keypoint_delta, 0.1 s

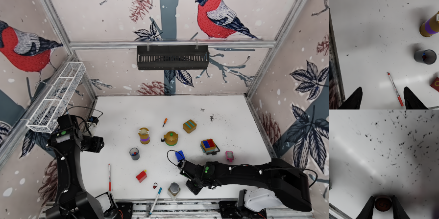R 136 869 232, -13 98 12, 70 0 71, 24. L -328 690 364, 7 91 41, 99 0 -17, 60. Camera 883, -1 77 64, 100 1 0

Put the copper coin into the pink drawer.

R502497500506500500499500494 L500500500504500500495500501
